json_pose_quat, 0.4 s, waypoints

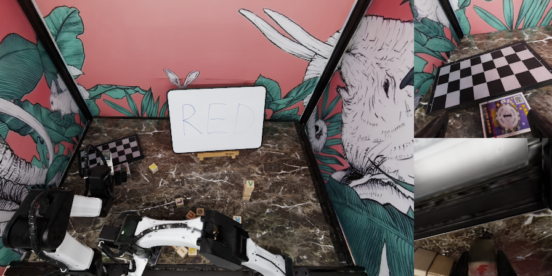R 60 131 44, 0 -3 -100, 29 96 -3, 29. L 380 351 85, 87 31 -40, 23 -95 -23, 93. Camera -120 -50 893, 64 -1 -77, 1 -100 2
{"right": {"position": [0.060, 0.131, 0.044], "rotation": [0.002, 0.147, 0.989, -0.014], "gripper": 0.029}, "left": {"position": [0.380, 0.351, 0.085], "rotation": [0.161, -0.835, -0.035, -0.525], "gripper": 0.093}}

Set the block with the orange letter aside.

{"right": {"position": [0.059, 0.133, 0.029], "rotation": [0.005, 0.157, 0.988, -0.006], "gripper": 0.000}}
